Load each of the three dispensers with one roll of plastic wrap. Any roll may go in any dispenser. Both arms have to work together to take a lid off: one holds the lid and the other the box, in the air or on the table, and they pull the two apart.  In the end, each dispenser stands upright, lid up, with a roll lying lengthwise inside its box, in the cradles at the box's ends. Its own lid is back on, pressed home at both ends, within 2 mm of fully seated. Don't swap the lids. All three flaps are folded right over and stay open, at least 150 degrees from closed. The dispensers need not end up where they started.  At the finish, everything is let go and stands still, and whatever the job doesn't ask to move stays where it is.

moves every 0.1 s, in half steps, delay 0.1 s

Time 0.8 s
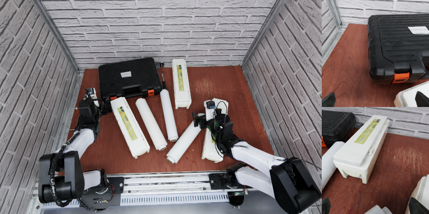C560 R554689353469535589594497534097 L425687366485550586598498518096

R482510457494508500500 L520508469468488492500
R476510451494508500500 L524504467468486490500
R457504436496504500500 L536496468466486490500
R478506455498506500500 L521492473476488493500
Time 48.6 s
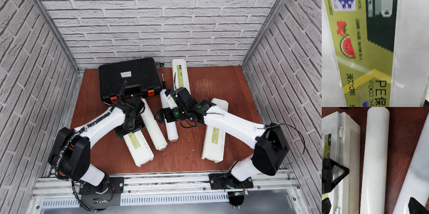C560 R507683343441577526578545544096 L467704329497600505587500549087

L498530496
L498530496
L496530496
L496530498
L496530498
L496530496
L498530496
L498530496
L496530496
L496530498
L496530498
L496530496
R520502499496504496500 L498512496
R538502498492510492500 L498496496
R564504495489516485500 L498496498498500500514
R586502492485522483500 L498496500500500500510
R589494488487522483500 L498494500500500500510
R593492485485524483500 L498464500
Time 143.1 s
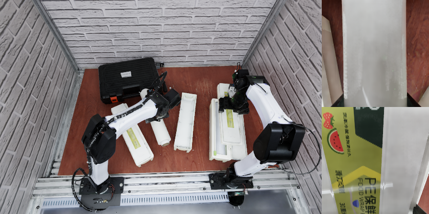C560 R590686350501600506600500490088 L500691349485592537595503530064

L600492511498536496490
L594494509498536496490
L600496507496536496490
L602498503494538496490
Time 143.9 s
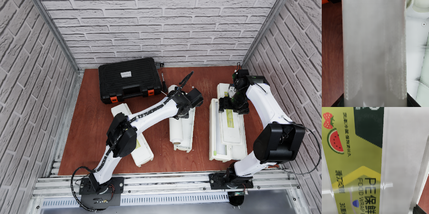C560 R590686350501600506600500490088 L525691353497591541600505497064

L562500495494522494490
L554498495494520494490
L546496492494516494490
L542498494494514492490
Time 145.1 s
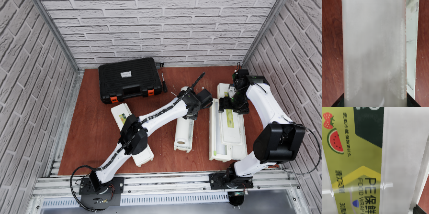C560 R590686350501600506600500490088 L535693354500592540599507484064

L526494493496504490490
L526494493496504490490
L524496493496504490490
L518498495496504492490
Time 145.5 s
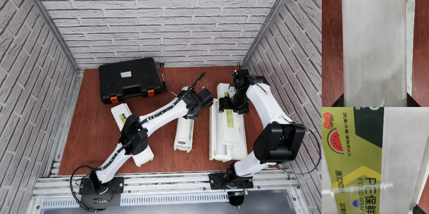C560 R590686350501600506600500490088 L537692353503592539599504483064

L512500497
L508500502
L504498504
L502498506
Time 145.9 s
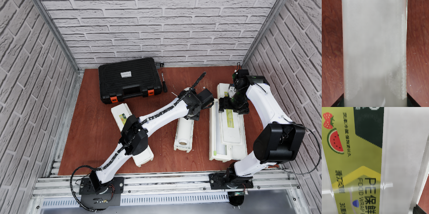C560 R590686350501600506600500490088 L538693352505593537598502482064

L500498504
hold
hold
hold
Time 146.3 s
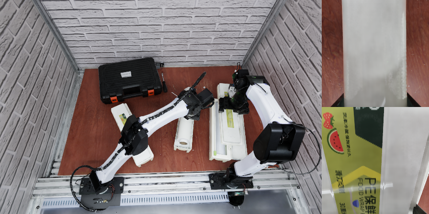C560 R590686350501600506600500490088 L539693352506592538598501482064

hold
L500502498
L502502496
L504506494502500500490
L506510492
L506520492
L502526490
L500528492
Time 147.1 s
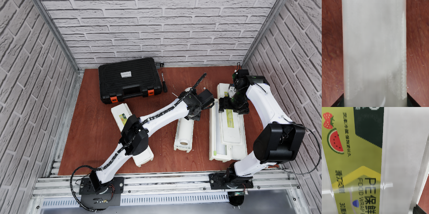C560 R590686350501600506600500490088 L540695352506592538598501481064

L498526494
L500520498
L500518498
L500516498
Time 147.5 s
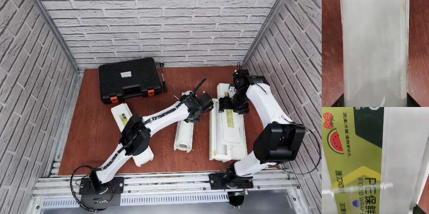C560 R590686350501600506600500490088 L540702352505593537598502481064

L500514498
L498514498
L498514498
L498514496
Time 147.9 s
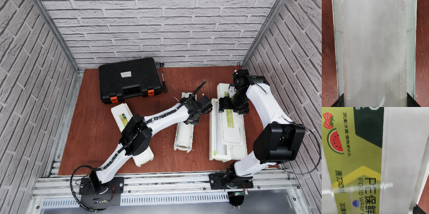C560 R590686350501600506600500490088 L540706352505593537598502481064

L498510496
L496508496
L494508496
L494504494
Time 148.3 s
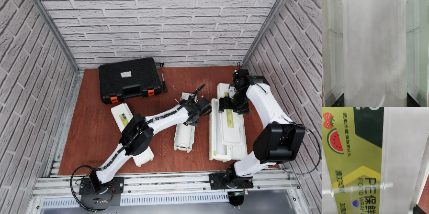C560 R590686350501600506600500490088 L540709352506592538598501481064

L492506494
L490510492
L491512490
L489510489
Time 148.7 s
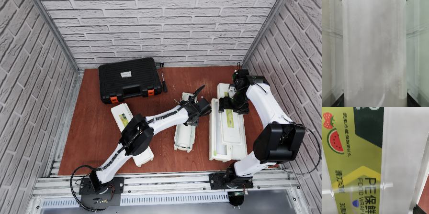C560 R590686350501600506600500490088 L541709353507592539598501481064

L489508489
L489508487
L489508487
L489508489
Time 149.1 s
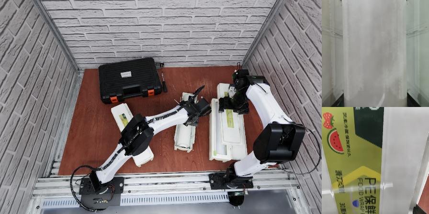C560 R590686350501600506600500490088 L541710353507592540598500481064

L489508489
L489508489498498506490
L489508489498498506490
L489508489498498506490
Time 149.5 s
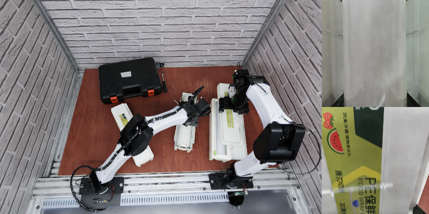C560 R590686350501600506600500490088 L541710353508591540598500481064

L490508492498498506490
L490508494498500506490
L494506496
L494506496
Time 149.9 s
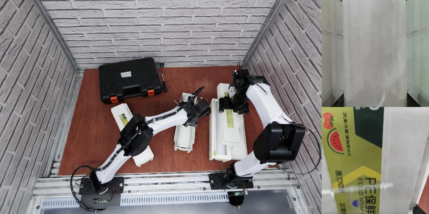C560 R590686350501600506600500490088 L540710352507591540598500482064

L494506496
L494506496
L496506498
L496506498
L496506498
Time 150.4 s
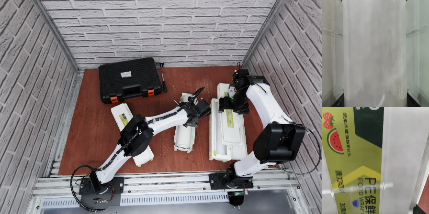C560 R590686350501600506600500490088 L540710352507591540598501482064

L496506498
L496504498
L496504498
L496504498
L496504498
L496504498
L496504498
L498504498
L498502500
L500500500
L502498502
L504494504
L510492506
L517490511
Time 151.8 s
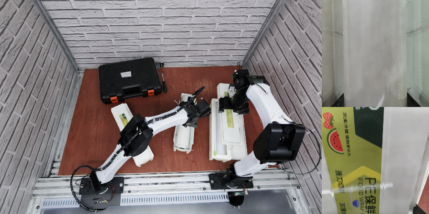C560 R590686350501600506600500490088 L538709351504592539598504481064

L519488511502498494490
L519486511502498492490
L518486509504498490490
L518486507504498490490
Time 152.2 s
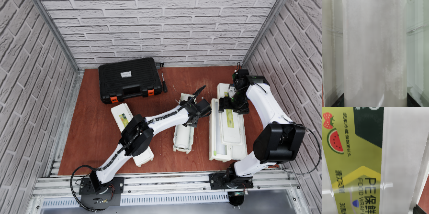C560 R590686350501600506600500490088 L538709351502593538598505481064

L516484507504498490490
L516482505504498490490
L516482505504498490490
L514480503504498490490
L514482505504498490490
L514482505504498490490
L514482505504498490490
L514482503504498490490
L514482505504498490490
L514482505504500490490
L512482505504500492490
L512482505504500492490
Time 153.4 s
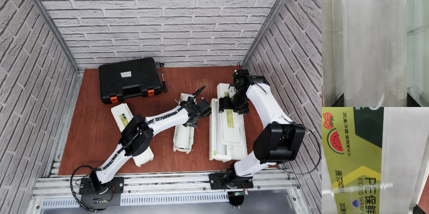C560 R590686350501600506600500490088 L538709351503592538598505482064

L512482505502500492490
L510482502502500492490
L510484504502500494490
L510484504502500494490
L510484504502500494490
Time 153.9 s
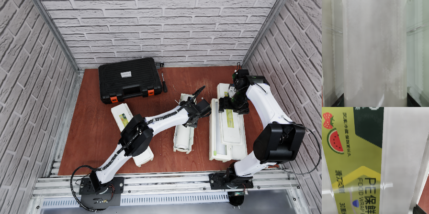C560 R590686350501600506600500490088 L538709350503593538598504482064

L510484504
L508486504
L508486506
L508488506
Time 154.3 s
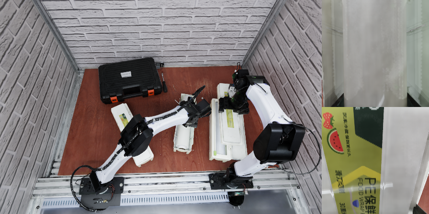C560 R590686350501600506600500490088 L539709350504593537598503482064

L506488506
L506488506
L506488506
L506488506
L506490506
L504492506
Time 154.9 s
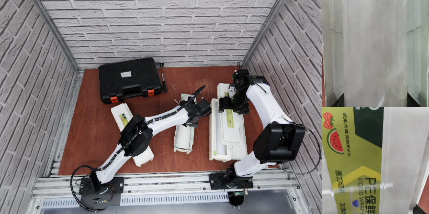C560 R590686350501600506600500490088 L539708350505593538598502482064

L502494504
L502498504
L500498504
hold
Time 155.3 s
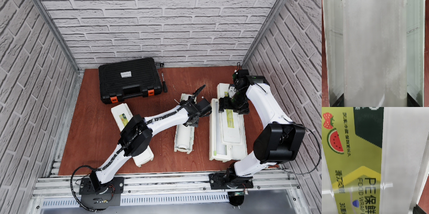C560 R590686350501600506600500490088 L540707350506592538598501482064

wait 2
L500502502
L500504502
L498506498
L496510496
L496514494
L492520492
L491528490
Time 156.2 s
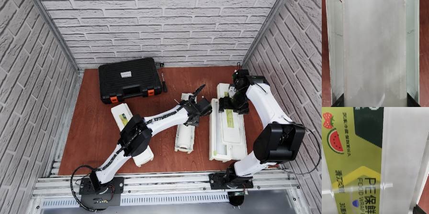C560 R590686350501600506600500490088 L541706351508592540598499482064

L489536489498500508490
L487538489498500508490
L487540489498500508490
L487540489498500508490
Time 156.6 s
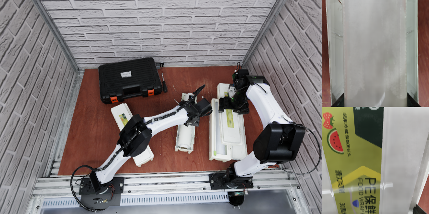C560 R590686350501600506600500490088 L541707351509591540598499482064

L485536487496500510490
L485534487496500510490
L485534487496500510490
L485534487496500510490
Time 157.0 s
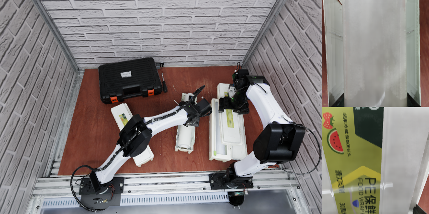C560 R590686350501600506600500490088 L541707351509591541598499482064

L485532487496500510490
L487528489496500508490
L488522491496500508490
L488520493496500508490
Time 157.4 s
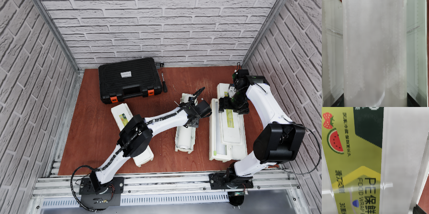C560 R590686350501600506600500490088 L541709351508591541598499482064

L488518493496500508490
L488518493496500508490
L488518493496500508490
L490516496496500506490
L492514496496500506490
L494514498
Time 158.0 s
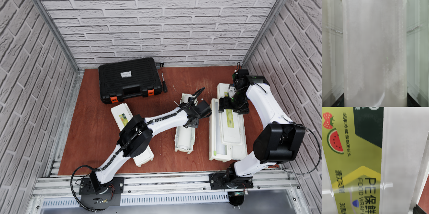C560 R590686350501600506600500490088 L540709350507591540598500482064

L496512500
L500512500
L500510500
L500510500
L500510502
L500510500
L502510500
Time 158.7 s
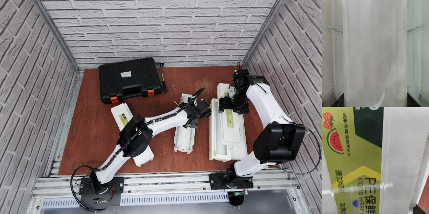C560 R590686350501600506600500490088 L540709350506592540598501482064

L502508500
L500506502
L500504502
L500504502
L500504502
L500504500
